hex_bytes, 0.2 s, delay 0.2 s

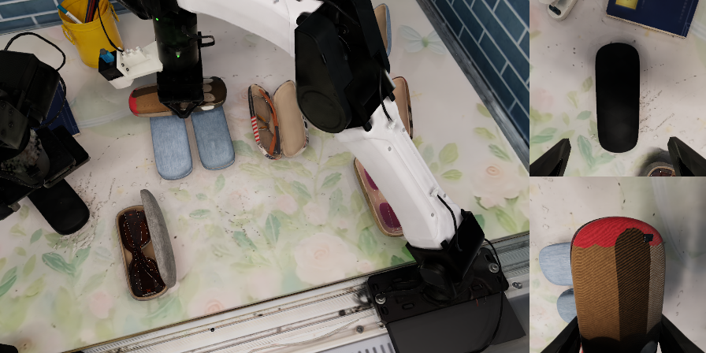R -143 583 505, -12 99 5, -14 -6 99, 64. L -339 595 345, -23 94 23, 71 0 70, 89. Camera 694, -1 86 51, 100 1 0

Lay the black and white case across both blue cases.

7EB83B8187F87FB7BE7EF800800800800800800007
